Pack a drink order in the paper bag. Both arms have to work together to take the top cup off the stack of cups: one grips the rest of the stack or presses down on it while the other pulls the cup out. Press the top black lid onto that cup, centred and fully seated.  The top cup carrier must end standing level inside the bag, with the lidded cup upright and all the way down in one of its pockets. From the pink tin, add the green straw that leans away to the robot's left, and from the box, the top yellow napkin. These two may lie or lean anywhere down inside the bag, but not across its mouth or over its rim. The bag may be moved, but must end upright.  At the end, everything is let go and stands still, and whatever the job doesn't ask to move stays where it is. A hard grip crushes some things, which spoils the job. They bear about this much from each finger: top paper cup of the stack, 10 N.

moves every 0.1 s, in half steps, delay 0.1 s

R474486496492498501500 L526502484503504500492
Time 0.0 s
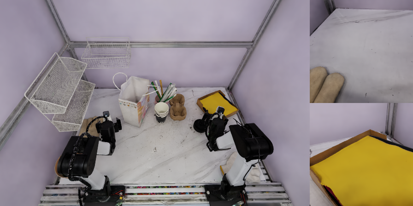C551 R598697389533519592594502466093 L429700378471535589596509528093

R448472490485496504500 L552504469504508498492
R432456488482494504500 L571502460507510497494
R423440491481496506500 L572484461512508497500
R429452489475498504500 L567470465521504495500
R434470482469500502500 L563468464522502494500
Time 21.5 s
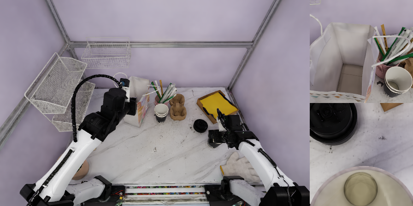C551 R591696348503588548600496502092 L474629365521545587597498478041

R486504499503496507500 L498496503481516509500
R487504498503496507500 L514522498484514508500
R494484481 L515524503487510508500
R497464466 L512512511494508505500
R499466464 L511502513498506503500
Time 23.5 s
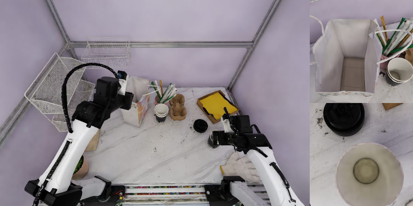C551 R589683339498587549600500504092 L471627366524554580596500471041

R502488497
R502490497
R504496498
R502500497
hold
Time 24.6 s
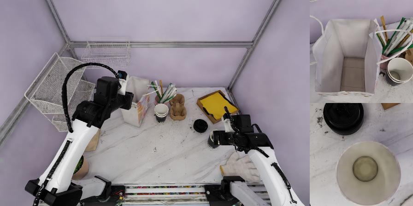C551 R590681339499587549600499504092 L472628367524555580596500471041

L538556537477508508500
L539556531477508508500
L538550530478510506500
L546554538477510508500
L536552529480510508500
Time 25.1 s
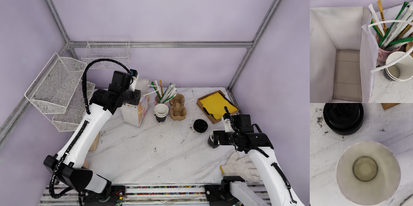C551 R590681339499587549600499503092 L479638377524567570595500467041

L532564528483508507500
L525566528485508507500
L521552525490506503500
L521560535493506503500
L519558538
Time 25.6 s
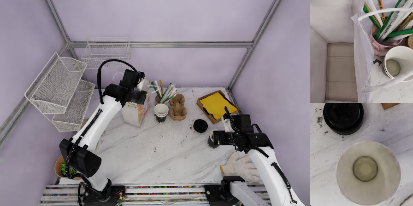C551 R590681339499587549600499503092 L484649383524575562593500464041

L516554536
L512548524499502502492
L509534514499502502492
L505522506500502500484
L502520504499502502484
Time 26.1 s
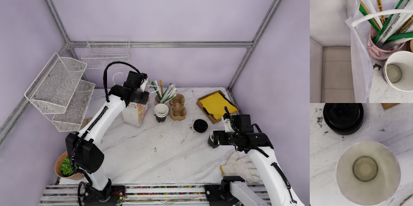C551 R590681339499587549600499503092 L487655387525575562593500463031

L500522503499502502484
L502520501498502503487
L502518501498502503489
L502510501499502502492
L500508500
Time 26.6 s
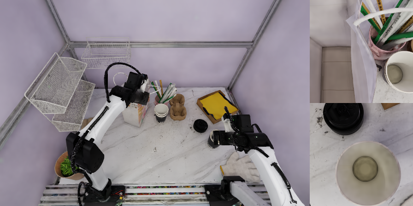C551 R590681339499587549600499503092 L487656388525575561593500463004

L500508500
L500508500
L500508500
L499492494
L498476489
L493464473
L486452458
L485454462
L486456465
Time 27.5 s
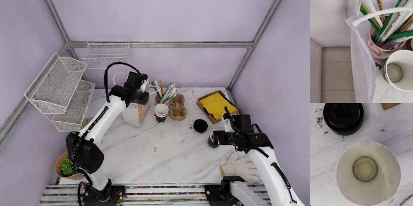C551 R590681339499587549600499503092 L487656387524576561593500462003

L489458470
L490458476
L490458476
L492462480
L495468489505498496498
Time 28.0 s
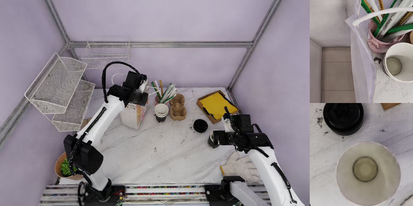C551 R590681339499587549600499503093 L486654383524577559593501462003

L498478499505498496498
L501492506
L503500507
L503504507
L503504507
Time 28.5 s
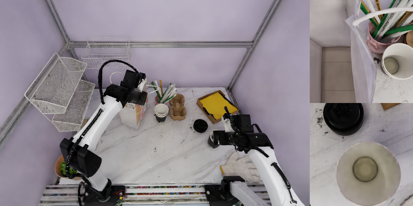C551 R590681339499587549600499503093 L485650382524576561593500462003

L503504507
L503502507
L503502507
L503502507
L503504507
L502504504
L500504503
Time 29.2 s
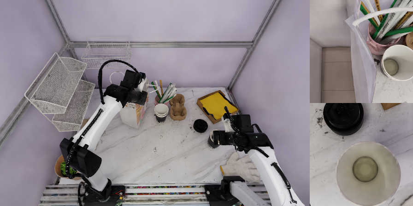C551 R590681339499587549600499503093 L485649382525575561593500463003

L500506503
L502508501
L500506500
L500506500
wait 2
R500500500500500500492 L487504473499504502498
R500500500500500500492 L475504445499508502498
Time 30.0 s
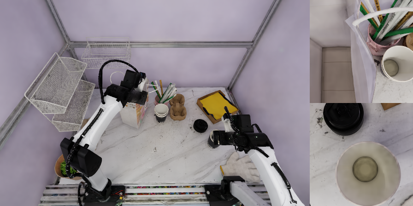C551 R590681339499587549600499503093 L485650383525575561593500463003

R500500500500500500484 L462502419499512502498
R500500500500500500484 L467484427503512500498
R500500500500500500484 L465472425507514497498
R500500500500500500484 L462484423504516501498
R500500500500500500484 L457504410499518502498
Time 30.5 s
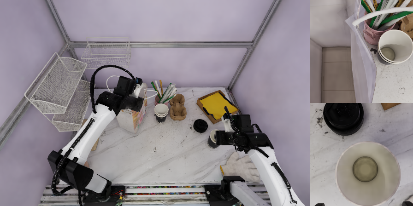C551 R590681339499587549600499503064 L481650372528575560591499458003

R500500500500500500485 L467504427498514503498
R500500500500500500491 L467502422498516503498
L469504416498520503498
L462512402495524504498
L468510418495520504498
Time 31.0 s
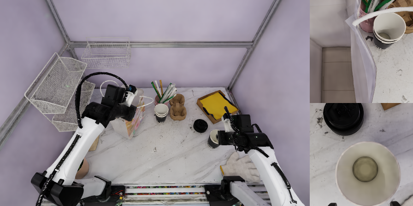C551 R590681339499587549600499503046 L475649359533574559587500451003

L478508415496530502498
L487514409495538504498
L488520410492538504498
L498516407493546503498
L505514410493554503498
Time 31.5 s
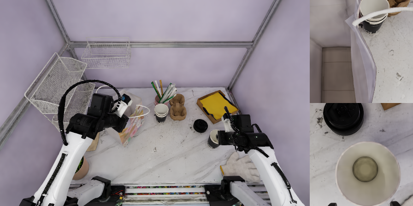C551 R590681339499587549600499503046 L470648345541573554579501439003

L516518416493560503498
L525520417492566501498
L532516425493566500498
L535510431494566498498
L539506439494566498498
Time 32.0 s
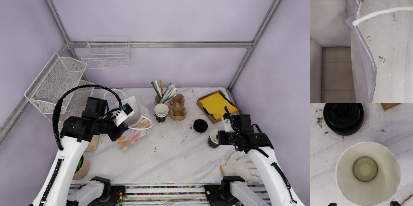C551 R590681339499587549600499503046 L473649334554575537556501417003

L539498442497566498498
R482500524499502502500 L537494445498560496498
R465502549499502504500 L534494443497556493498
R450500570501504506500 L530494445497550493498
R466500554503506507500 L522492452495538494498
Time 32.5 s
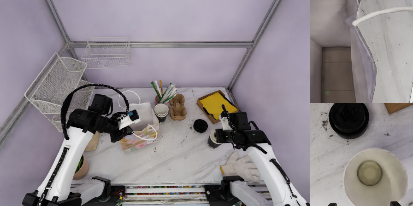C551 R586681343497588548600500505046 L478651329562576518527501404003

R467498555503510507500 L523492455495536494498
R464488560507510507500 L523492455495538494498
R451492575504508508500 L525492452493542493498
R465498556504508505500 L520492455492532494498
R466498554504508505500 L521492454492534494498
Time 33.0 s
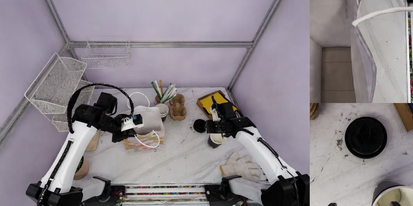C551 R578682355495588547600503504046 L482651326564577506507502400003

R462494556505508506500 L521490451492536494498
R450494573504508508500 L523490450490540493498
R464500553503506507500 L517492456490530493498
R464500553501506506500 L517492453493532493498
R460498555501506506500 L518490451496534492498
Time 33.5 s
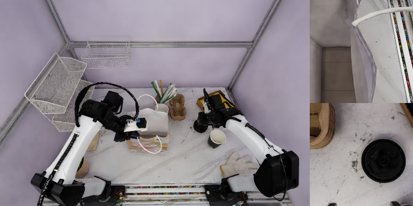C551 R570683366493588547600507501046 L485652323564577495489503401003

R447498570501506508500 L523490450499540492498
R462502549501506506500 L518492458496530492498
R463504548501506506500 L516494460494530491498
R460500552501506506500 L517496463494530491498
R449498567500506507500 L522498462496534492498
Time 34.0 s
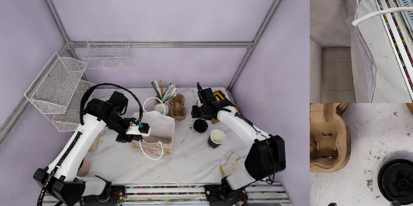C551 R562683377491587548599511499046 L489652321563577487472507404003

R462504549499504504500 L517494466493526493498
R469508539498504503500 L509494467490518493498
R472506532498504503500 L502494470487510493498
R470502535498504503500 L502498470484508496498
R471508526496504502500 L502500470482508497498
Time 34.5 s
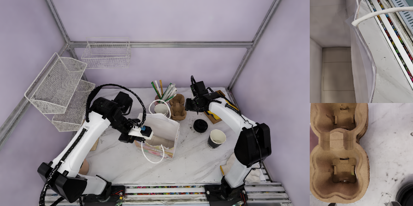C551 R554682389489586549599514498046 L491653320561577482461510408003

R478512516494504501500 L501502468481506496498
R486514509493504500500 L502500467481506496498
R488514506493502500500 L500498466482506497498
R490512503493502500500 L500500466482506497498
R494512498493502500500 L500506466478506499498
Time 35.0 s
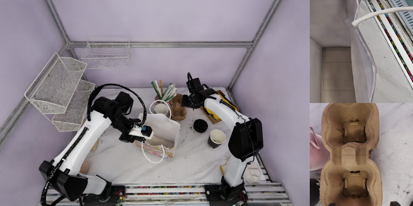C551 R550682395488586550599516496046 L491654320561577481461509409003

R496512492493500500500 L499512464476506500498
R498514489492500497500 L499516464473504500498
R498514489492500497500 L497512463476504500498
R498514489492500497500 L497506463477504498498
R498514489494500498500 L497506463478504499498
